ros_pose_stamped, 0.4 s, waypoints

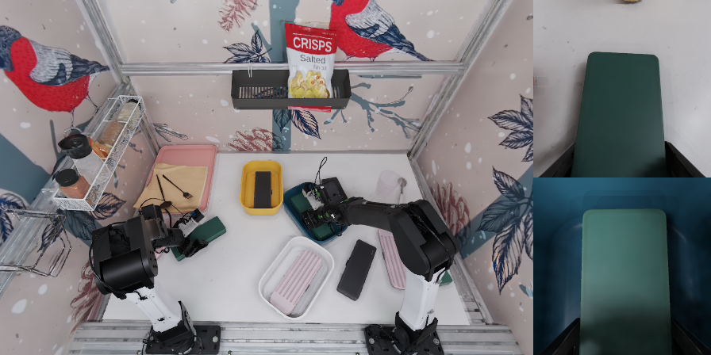R 401 -93 25, 45 26 -85, 50 -87 -1, 76. L 315 318 19, 40 -53 -74, -80 -60 0, 74. Camera -120 63 881, 64 2 -77, 1 -100 -1
right_pose: {position: {x: 0.4013, y: -0.0933, z: 0.0249}, orientation: {x: -0.931, y: -0.246, z: -0.260, w: 0.073}}
right_gripper: {position: 0.0765}
left_pose: {position: {x: 0.3149, y: 0.3181, z: 0.0188}, orientation: {x: 0.836, y: -0.416, z: 0.319, w: 0.161}}
left_gripper: {position: 0.0740}

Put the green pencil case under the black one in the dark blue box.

right_pose: {position: {x: 0.3878, y: -0.0986, z: 0.0178}, orientation: {x: -0.938, y: -0.249, z: -0.234, w: 0.060}}
right_gripper: {position: 0.0927}
left_pose: {position: {x: 0.3134, y: 0.3062, z: 0.0533}, orientation: {x: 0.854, y: -0.376, z: 0.320, w: 0.165}}
left_gripper: {position: 0.0564}
